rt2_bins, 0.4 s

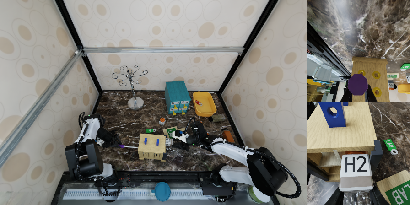R 188 -57 104, 7 85 -52, 99 -10 -4, 38. L 166 278 119, -14 -53 -84, 99 -9 -10, 17. Camera -137 68 883, 65 0 -76, 0 -100 1

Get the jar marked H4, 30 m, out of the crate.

0 122 137 143 121 122 124 167 128 128 128 128 128 128 255
